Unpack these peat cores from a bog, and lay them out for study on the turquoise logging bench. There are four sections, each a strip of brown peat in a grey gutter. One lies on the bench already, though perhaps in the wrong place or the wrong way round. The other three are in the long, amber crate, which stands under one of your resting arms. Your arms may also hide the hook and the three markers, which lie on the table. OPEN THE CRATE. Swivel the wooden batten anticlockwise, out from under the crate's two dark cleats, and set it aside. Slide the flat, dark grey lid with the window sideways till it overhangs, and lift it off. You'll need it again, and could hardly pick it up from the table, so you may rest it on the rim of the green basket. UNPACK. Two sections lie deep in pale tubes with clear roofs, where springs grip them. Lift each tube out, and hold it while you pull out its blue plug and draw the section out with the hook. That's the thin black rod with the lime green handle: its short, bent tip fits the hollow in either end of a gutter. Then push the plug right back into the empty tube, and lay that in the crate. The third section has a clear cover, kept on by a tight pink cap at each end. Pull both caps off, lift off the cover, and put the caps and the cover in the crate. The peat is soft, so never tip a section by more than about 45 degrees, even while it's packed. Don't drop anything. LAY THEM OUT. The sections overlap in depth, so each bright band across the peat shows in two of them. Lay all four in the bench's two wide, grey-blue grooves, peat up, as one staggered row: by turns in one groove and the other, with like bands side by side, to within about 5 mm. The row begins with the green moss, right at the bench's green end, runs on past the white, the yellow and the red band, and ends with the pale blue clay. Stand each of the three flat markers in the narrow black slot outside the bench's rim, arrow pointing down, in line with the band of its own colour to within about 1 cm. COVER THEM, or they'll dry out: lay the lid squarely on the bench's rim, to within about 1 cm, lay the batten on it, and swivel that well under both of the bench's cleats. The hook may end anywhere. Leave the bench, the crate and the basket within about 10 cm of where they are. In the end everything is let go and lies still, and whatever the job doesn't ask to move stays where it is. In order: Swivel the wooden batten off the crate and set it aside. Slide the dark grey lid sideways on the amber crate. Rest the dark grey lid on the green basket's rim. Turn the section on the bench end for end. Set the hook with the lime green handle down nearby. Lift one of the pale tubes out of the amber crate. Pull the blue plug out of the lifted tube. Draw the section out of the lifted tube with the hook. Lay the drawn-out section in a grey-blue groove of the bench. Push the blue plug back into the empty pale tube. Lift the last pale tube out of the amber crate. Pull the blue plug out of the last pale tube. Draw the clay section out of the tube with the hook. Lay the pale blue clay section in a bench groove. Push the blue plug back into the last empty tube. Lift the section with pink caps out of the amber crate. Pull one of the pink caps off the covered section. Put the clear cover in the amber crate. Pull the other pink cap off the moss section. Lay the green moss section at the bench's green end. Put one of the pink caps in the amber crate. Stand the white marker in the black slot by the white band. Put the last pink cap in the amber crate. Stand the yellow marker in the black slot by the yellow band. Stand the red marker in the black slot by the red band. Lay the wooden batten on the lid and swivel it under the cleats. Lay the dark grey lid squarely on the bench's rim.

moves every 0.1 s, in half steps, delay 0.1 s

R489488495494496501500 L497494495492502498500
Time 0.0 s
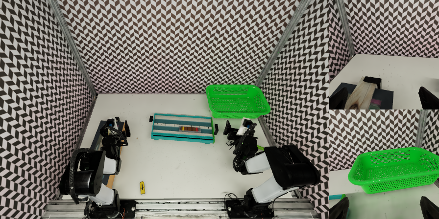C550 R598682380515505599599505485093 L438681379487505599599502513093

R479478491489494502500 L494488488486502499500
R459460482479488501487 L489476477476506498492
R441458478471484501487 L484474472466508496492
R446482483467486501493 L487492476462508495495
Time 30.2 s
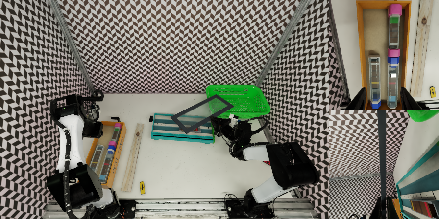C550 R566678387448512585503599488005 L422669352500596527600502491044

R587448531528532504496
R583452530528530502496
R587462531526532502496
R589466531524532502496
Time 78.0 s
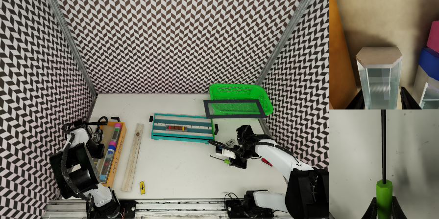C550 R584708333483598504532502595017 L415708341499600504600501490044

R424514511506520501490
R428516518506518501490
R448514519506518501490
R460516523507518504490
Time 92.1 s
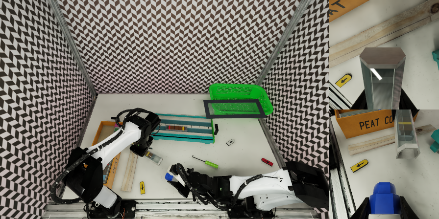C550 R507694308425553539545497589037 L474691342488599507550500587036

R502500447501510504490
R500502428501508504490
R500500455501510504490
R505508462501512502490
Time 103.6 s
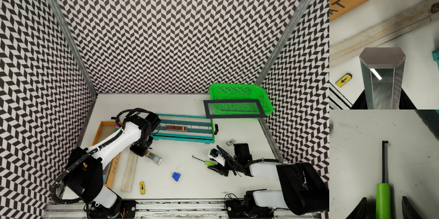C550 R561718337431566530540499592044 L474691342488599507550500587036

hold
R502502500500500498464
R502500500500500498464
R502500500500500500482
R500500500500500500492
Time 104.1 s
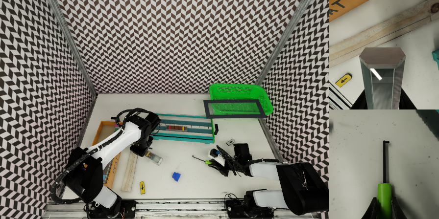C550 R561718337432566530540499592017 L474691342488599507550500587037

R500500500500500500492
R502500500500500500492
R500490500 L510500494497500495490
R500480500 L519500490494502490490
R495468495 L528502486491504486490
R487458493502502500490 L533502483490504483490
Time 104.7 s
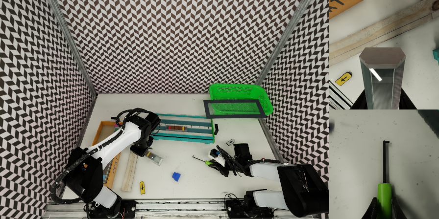C550 R562717336432567530540500592017 L475691341490599506550500587037

R473442483 L528500486493502486490
R463434473500506502490 L521500490496502491490
R472450479496508501490 L513500497497502495490
R471456473494512501490 L509500498
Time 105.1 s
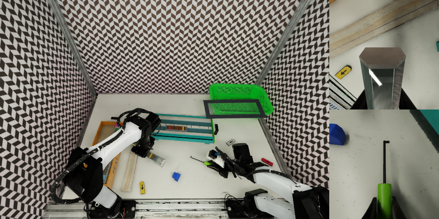C550 R557709332431565531538496592017 L478691339495600502551501586037

R467460468492516500490 L508500500
R456454459494514501490 L506500499
R453446462497518503490 L506500501
R454452467495522503490 L504500501
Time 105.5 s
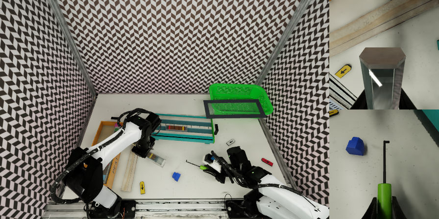C550 R549703324431566530537497593017 L478691339496600502551501586037

R452452470496524501490
R447448479497528503490
R443442489501530504490
R443442497503530507490
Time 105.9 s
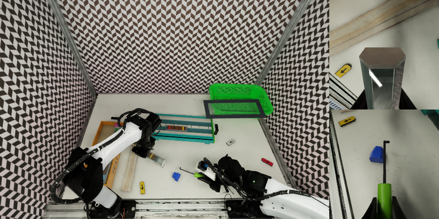C550 R540699314432568528537499593017 L479691339496600502551501586037

R459450509504528509490
R463448518506526512490
R462446522507522512490
R453440516507516514490
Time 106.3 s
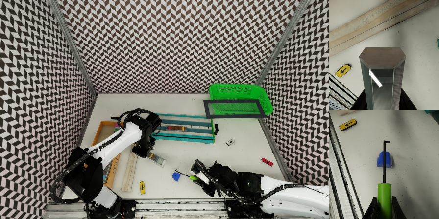C550 R535697311437571531543499590017 L479691339496600502551501586037

R456442514507514516490
R462448514507512516490
R464448514507510516490
R462448514507510516490
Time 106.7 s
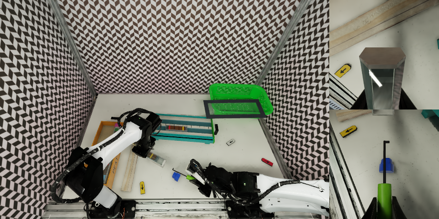C550 R531695311439571534546498589017 L479691339496600502551501586037

R462448514507508516490
R464450512507508516490
R466450513507508516490
R471452512507506516490
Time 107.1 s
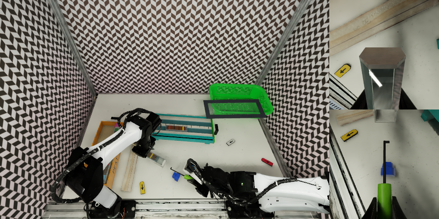C550 R528693310439571535547497588017 L479691339496600502551500586037

R474456513505506515490
R478458513505506515490
R478460513505506515490
R478460513505504515490
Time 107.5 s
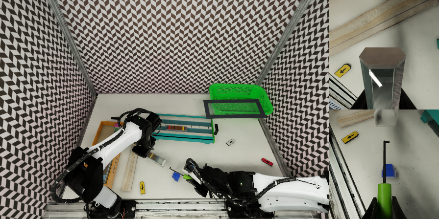C550 R528693310439571535548498588017 L479691339496600502551500586037

R478460513507504516490
R481464512505504514490
R486474509504504509490
R493484504503502507490
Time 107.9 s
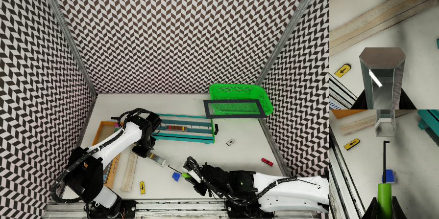C550 R526689312436568537549498587018 L479691339496600502551500586037

R498494501
hold
hold
R502504499
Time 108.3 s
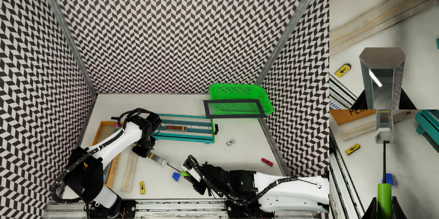C550 R525687312435566538550499587018 L479691339496600502551500586037

R502504499
R502506499
R502506499
R504506499
R502506499
R502506499
R502508499
R502506499
R502506499
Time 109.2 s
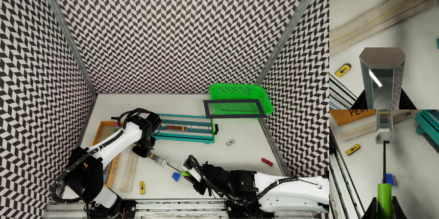C550 R525687312435565538550499587018 L479691339496600502551500586037

hold
hold
hold
hold
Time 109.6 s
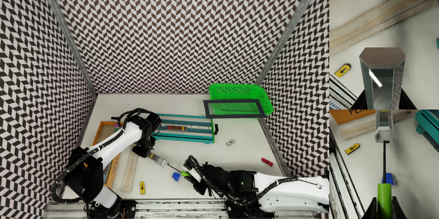C550 R525688312435566538550499587018 L479691339496600502551500586037

hold
R500498502 L502500500
R497496503499496498490 L504500499
R497496503 L510500494
R498496501 L515500489
R498494501 L522500487
R498492501 L526500484
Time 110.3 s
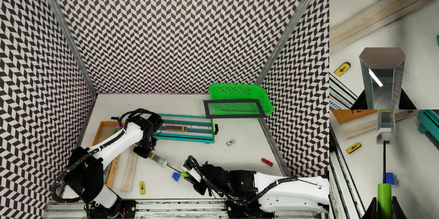C550 R525688312435566537549500587018 L481691338497600502553500585037

R498480501 L526500484
R497470503 L524500483
R500472502 L520500486
R502482500 L517500488
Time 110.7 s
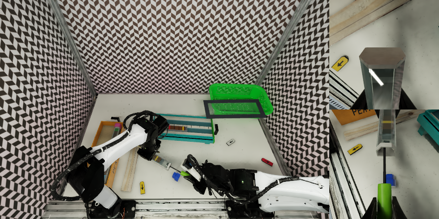C550 R524686312435566536548499588018 L485691336497600502553500585037

R504490501 L513500489
R502490500 L513502489
R500492500 L513500487
R500492502 L516500485
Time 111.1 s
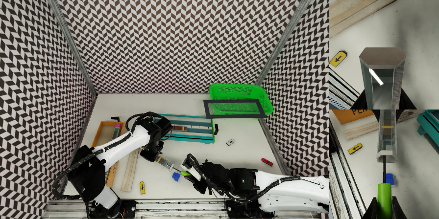C550 R525685312435567536548499588018 L489691334497600502553500585037

R500492502 L516500485
R500492502 L516500485
R500492502 L509500488
R500496502 L502500492
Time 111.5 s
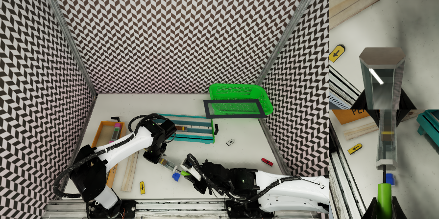C550 R525685312435567536548499588018 L492691332497600502553499585037

R500502502 L497502495
R498508500 L495502497
R498514500 L495502497
R498520500 L495502497
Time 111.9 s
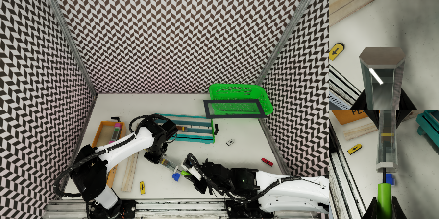C550 R525685312435567536548499588018 L493691332498600503552499585037

R498522500 L495502497
R498524500 L495502497
R500526500 L497500497
R500526500
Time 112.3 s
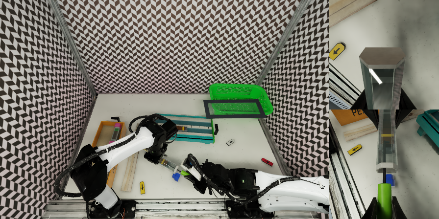C550 R524685312434566536548499588018 L492691332497600502551500586037

R502524499
R502522499
R502522499
R502522499
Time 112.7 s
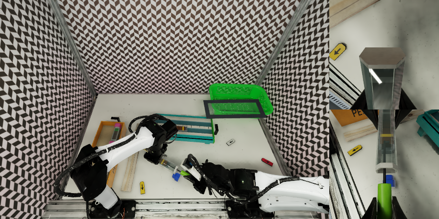C550 R524686312434566536548499588018 L492691331496600502551501586037

R502522499
R502520499
R500510500
hold
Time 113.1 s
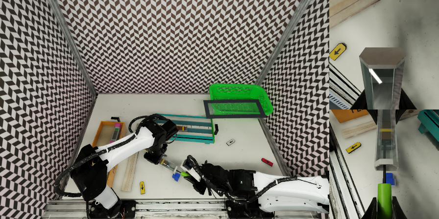C550 R524688312435567536548499588018 L492691331496600502551501586037

hold
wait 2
R509512496499500494490 L484500507501500504490
R516522493496500489490 L468500513504498509490
R523528491495500486490 L452500522506498512490
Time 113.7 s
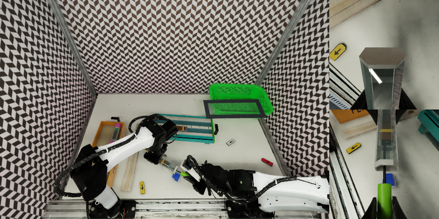C550 R524688312435566536548499588018 L492691332495600502551501586037

R529534490494500482490 L443500524505498514490
R527534490496500483490 L445500524504500509490
R521524490495500486490 L451500517503502507490
R509508496499500496490 L460500513500506502490
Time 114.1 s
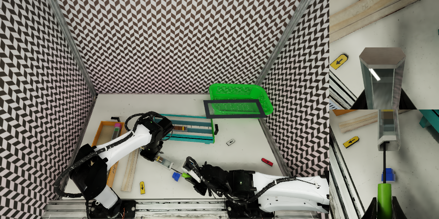C550 R526691312438570535548498588018 L486691336491599504548501588037

R502498500 L467500511499506498490
L466500513499506496490
L464500514501506496490
R500496500 L466498515501506496490
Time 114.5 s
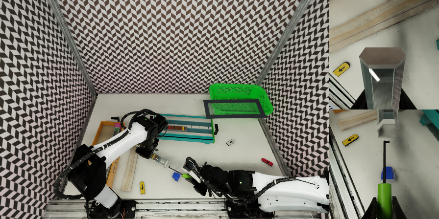C550 R527692311438570535548498588018 L480691339490599503548502588037

R500496500 L470498514501506496490
R500496500 L474500513501506496490
R500494500 L479500511501506496490
R500494500 L483500510503506495490
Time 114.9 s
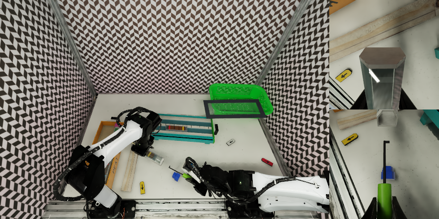C550 R527692311439571535548498588018 L475691341490599503549502587037

R498492501 L484500508503506495490
R498494501 L484500508503504495490
R498496501 L484500508503504497490
L490500506
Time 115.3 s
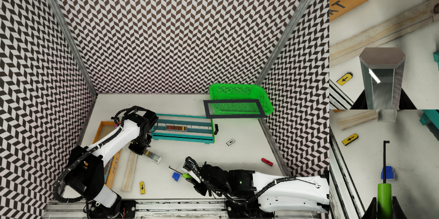C550 R527691311439571535548498588018 L473691343490599503549502587037

L495500503501504496490
hold
hold
hold
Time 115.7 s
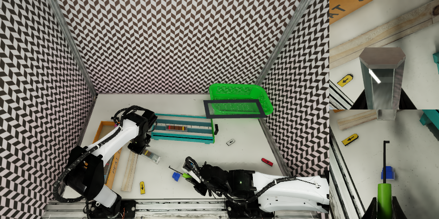C550 R527691311439571535548498588018 L472691343490599503550502587037

hold
hold
R491484504502502509490 L500500500500502492490
R486474507503502513490 L500500500496502489490
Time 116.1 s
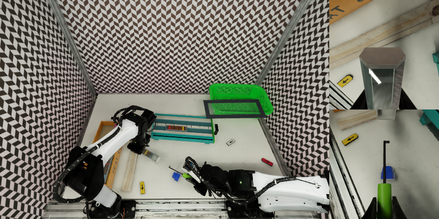C550 R527691311439571535548498588018 L472691343491600504551501586037

R482470508505502514490 L500502500496502489490
R484462507503502513490 L504502499497502493490
R488460506504500511490 L505502497
R491462502502500509490 L504500499
